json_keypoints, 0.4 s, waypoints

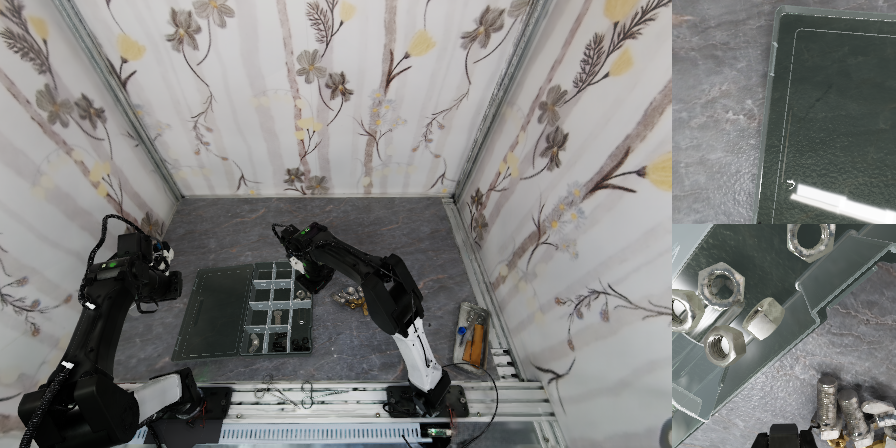R 286 -22 84, 0 -6 -100, 73 -68 4, 12. L 238 365 162, 32 5 -95, 16 -99 0, 20. Camera -130 -74 887, 64 0 -77, -1 -100 0
{"right": {"points": [286.2, -15.1, 204.3, 274.3, -11.1, 83.9, 297.6, -33.0, 85.1]}, "left": {"points": [199.8, 358.8, 275.5, 241.6, 345.1, 162.0, 235.2, 384.9, 162.0]}}

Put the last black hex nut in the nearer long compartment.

{"right": {"points": [198.2, 12.4, 231.9, 195.8, 3.4, 111.8, 215.2, -1.1, 113.4]}, "left": {"points": [199.9, 358.9, 275.3, 241.6, 345.4, 161.8, 235.2, 384.8, 161.8]}}
